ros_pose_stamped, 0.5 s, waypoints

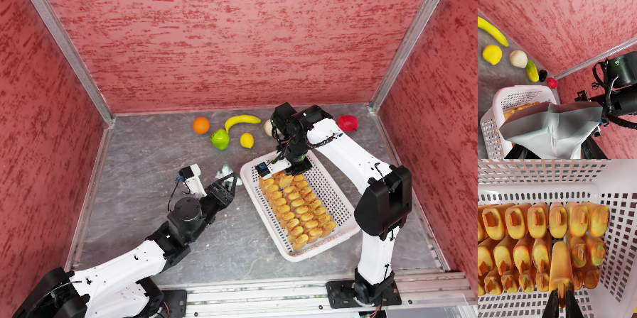R 333 -118 154, 4 6 -100, 93 36 6, 5. L 276 63 224, 82 -57 -8, -21 -44 87, 41. Camera -107 44 890, 56 -1 -83, -5 -100 -2
right_pose: {position: {x: 0.3329, y: -0.1179, z: 0.1538}, orientation: {x: -0.563, y: -0.826, z: -0.037, w: 0.002}}
right_gripper: {position: 0.0051}
left_pose: {position: {x: 0.2763, y: 0.0629, z: 0.2237}, orientation: {x: 0.716, y: 0.171, z: 0.453, w: 0.503}}
left_gripper: {position: 0.0408}

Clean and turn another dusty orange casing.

right_pose: {position: {x: 0.3379, y: -0.1158, z: 0.1074}, orientation: {x: -0.573, y: -0.820, z: -0.004, w: 0.003}}
right_gripper: {position: 0.0000}
left_pose: {position: {x: 0.2762, y: 0.0628, z: 0.2235}, orientation: {x: 0.716, y: 0.170, z: 0.453, w: 0.503}}
left_gripper: {position: 0.0300}
